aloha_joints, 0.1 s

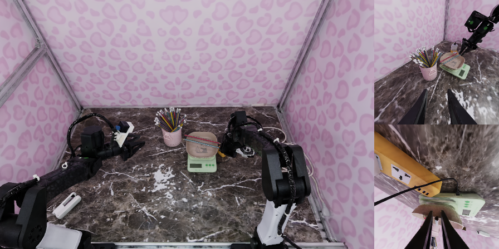R joints 7 105 71 -33 -15 115, 407 -207 78, 33 32 -89, -93 30 -23, 16. L joints -8 82 41 16 43 18, 369 137 193, 56 -77 -31, -81 -59 0, 38. Camera -132 -66 886, 64 2 -76, 1 -100 -2
[-0.148, 1.434, 0.715, 0.287, 0.747, 0.316, 0.42, 0.116, 1.835, 1.236, -0.581, -0.269, 2.002, 0.17]

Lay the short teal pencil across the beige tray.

[-0.148, 1.434, 0.715, 0.287, 0.747, 0.316, 0.42, 0.109, 1.789, 1.293, -0.672, -0.275, 1.997, 0.17]
